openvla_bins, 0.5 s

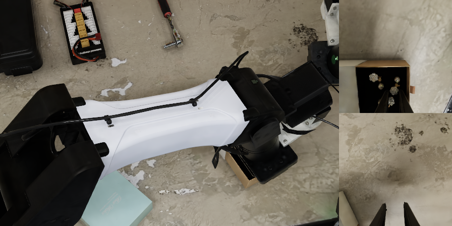R 260 -72 772, -3 5 100, 100 -4 3, 27. L 154 75 748, 26 35 90, 49 75 -43, 17. Camera 725, 0 -50 -87

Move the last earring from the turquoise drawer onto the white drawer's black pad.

128 128 128 128 128 128 74 102 117 104 125 110 109 69
